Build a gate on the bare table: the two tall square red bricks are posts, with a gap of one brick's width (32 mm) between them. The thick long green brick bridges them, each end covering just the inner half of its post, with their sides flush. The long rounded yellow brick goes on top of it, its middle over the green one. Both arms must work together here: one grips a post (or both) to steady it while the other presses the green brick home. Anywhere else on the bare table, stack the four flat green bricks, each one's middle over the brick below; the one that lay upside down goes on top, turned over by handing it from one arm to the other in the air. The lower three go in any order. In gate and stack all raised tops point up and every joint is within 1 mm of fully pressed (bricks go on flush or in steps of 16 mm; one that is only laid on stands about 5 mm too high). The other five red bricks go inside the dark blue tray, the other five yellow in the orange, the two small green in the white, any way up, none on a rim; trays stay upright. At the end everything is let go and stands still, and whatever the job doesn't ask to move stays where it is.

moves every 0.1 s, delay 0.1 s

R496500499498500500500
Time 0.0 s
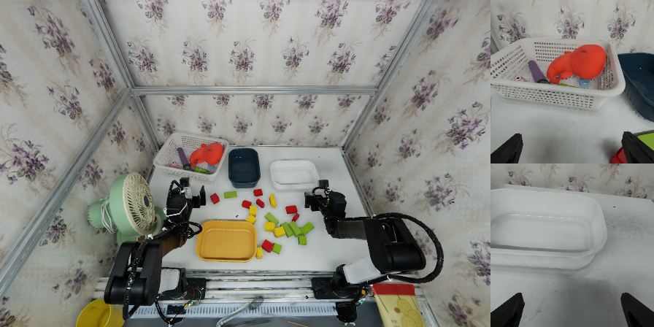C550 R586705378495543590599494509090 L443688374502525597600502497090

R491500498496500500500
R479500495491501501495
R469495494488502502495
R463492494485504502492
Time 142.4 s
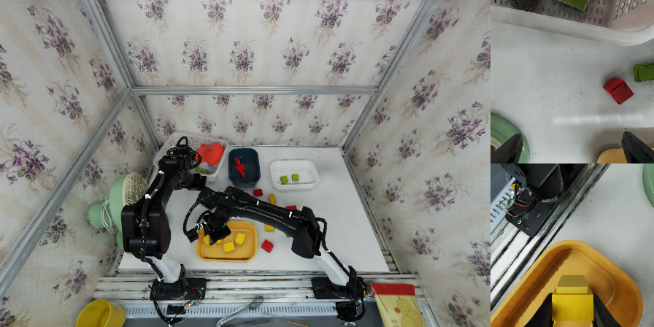C550 R467696316461587470441501581031 L443689373501597526600500497090

R499525500
R495519502501501503490
R496521502
R496517502
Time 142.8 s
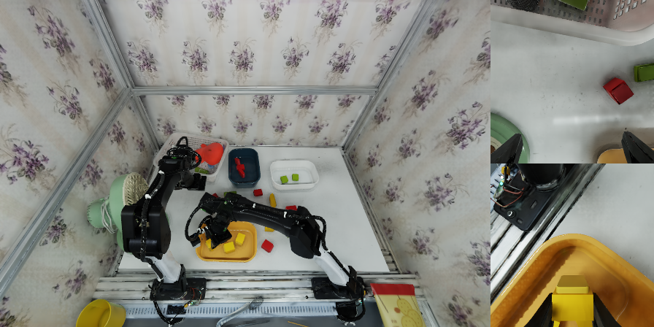C550 R468705316462587469441503580031 L443689373501597526600500497090

R495514502501501503490
R497511501
R499511501
R499511500
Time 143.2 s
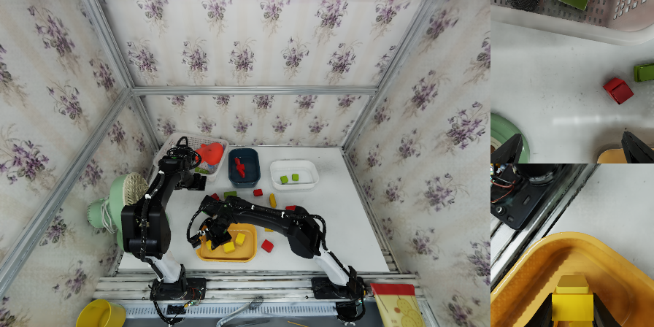C550 R467708316460587470441500580031 L443689373501597526600500497090

R500512500
R500513500
R500513500
R500512500
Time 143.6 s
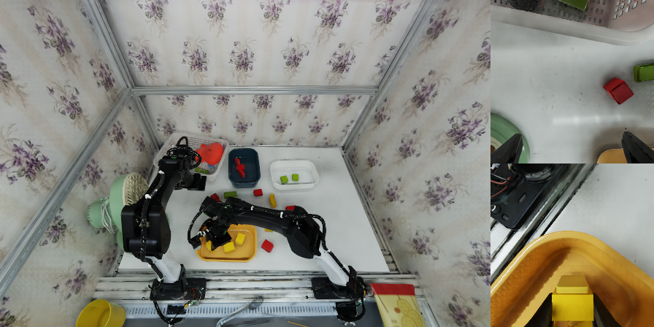C550 R466710316460587471441500580031 L443689373501597526600500497090

R501510500
R501508499
R502507499
R502506499
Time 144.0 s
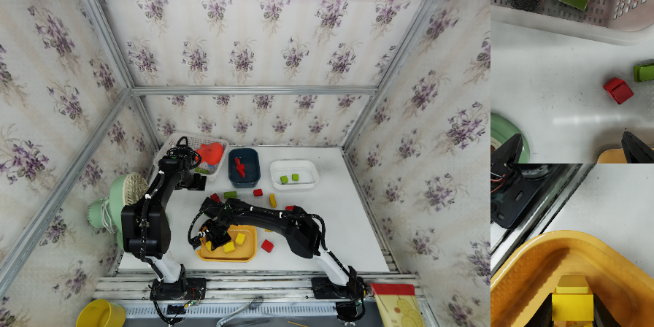C550 R466711317459587471441499580031 L443689373501597526600500497090

R502506499
R502504499
R501502500
hold
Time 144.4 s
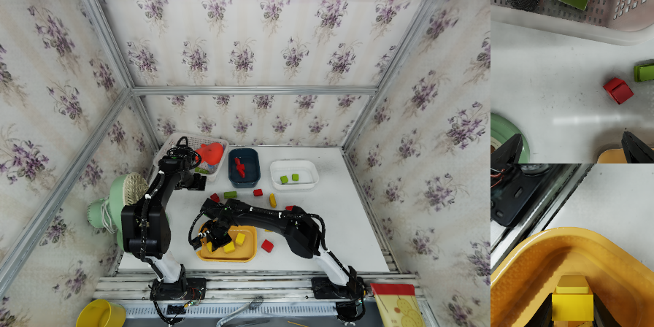C550 R467713316460587470441500580031 L443689373501597526600500497090

hold
hold
hold
hold
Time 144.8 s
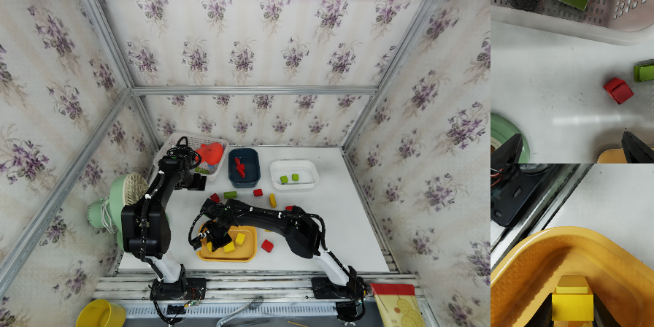C550 R467713316460587471441500581031 L443689373501597526600500497090

R500499500500500500514
R500499500500500500513
R500499500500500500511
hold
hold
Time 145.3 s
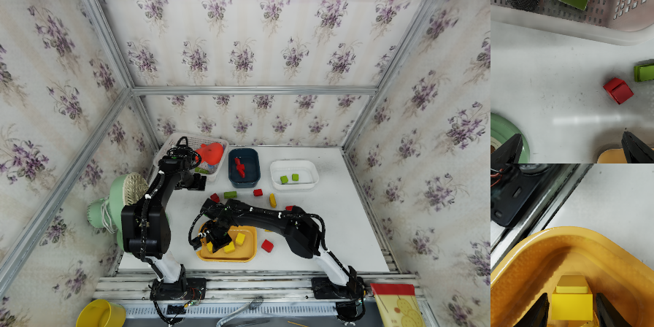C550 R467713316460587471441500581043 L443689373501597526600500497090

hold
R500495500
R500492500
R502480501
R504468502501501500500
R517460509501505498500
R532457514502509496500
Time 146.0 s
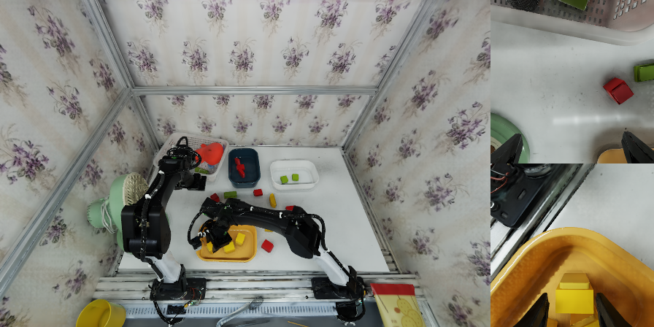C550 R468710316462587470442502581043 L443689373501597526600500497090

R543460518502512495500
R549466522503514495500
R548476522503515494500
R537486516502511495500
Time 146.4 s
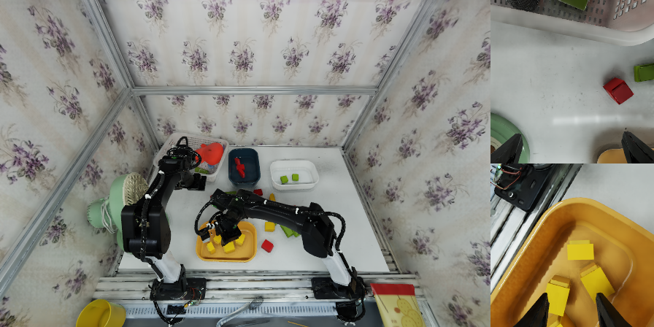C550 R481700321463590476452504588043 L443689373501597526600500497090

R536490515502511495500
R538490516503512495500
R544489519504513495500
R535486518504511497500
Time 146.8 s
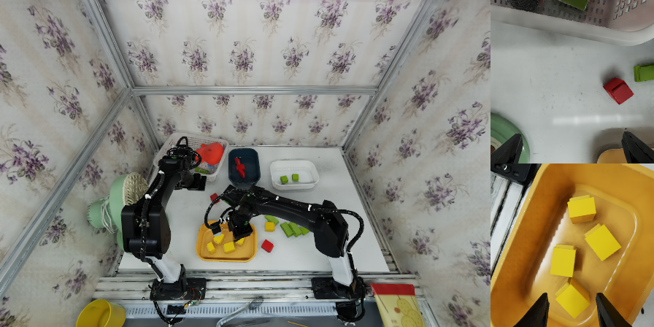C550 R493701325467592480463507593043 L443689373501597526600500497090

R535487518504511497504
R538491517504512497500
R545494518504513496500
R536492517504511497500
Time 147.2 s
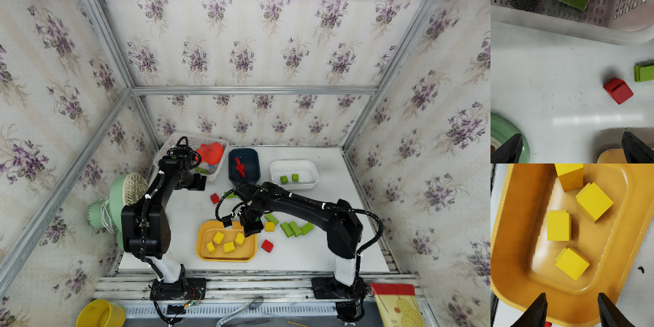C550 R505700329470594484475508596046 L443689373501597526600500497090

R533493518505511498500
R535497517505512498500
R541501517505513496500
R534499518505512498500
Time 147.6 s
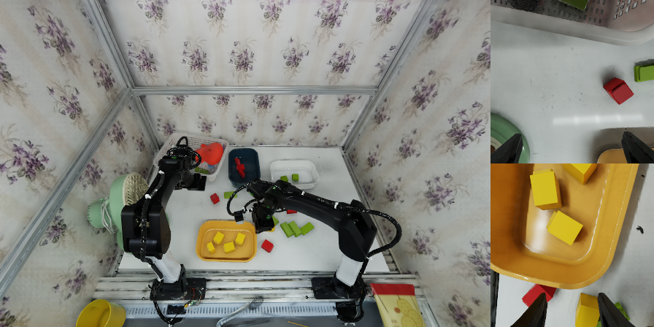C550 R516701333472595489487507599046 L443689373501597526600500497090

R526500517506510499500
R521503513506509499500
R519505511505508499500
R516503511505507500500
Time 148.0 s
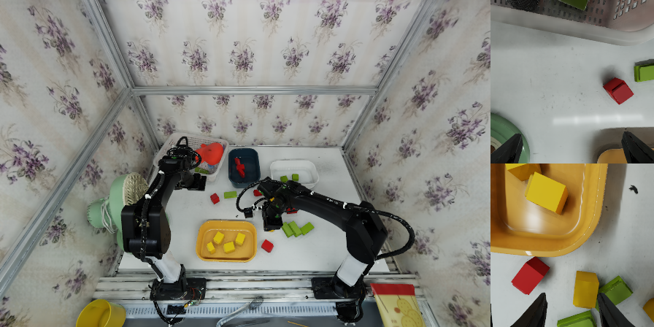C550 R524704336474596494497506600046 L443689373501597526600500497090

R513500512505506500500
R510498511505505501500
R507496509505504501500
R507497507505504501500
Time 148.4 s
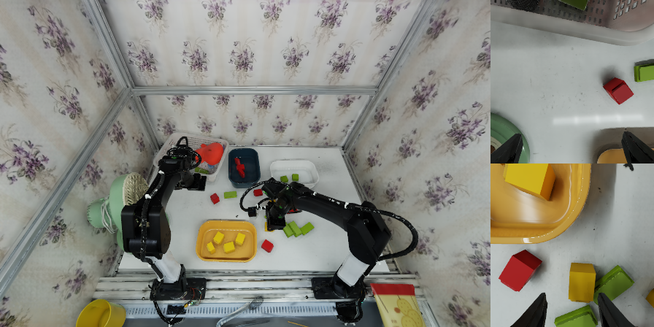C550 R527706338475597496502504600046 L443689373501597526600500497090

R507498506504504501500
R507499507504504500500
R507499507504504500500
R505497507504503501500
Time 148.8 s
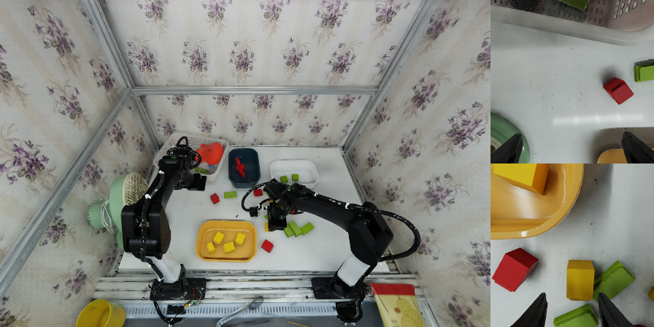C550 R529708339475597498504503600046 L443689373501597526600500497090

R505496505504502501500
R503494505504501501500
R503493505504501501500
R502493505503501501500
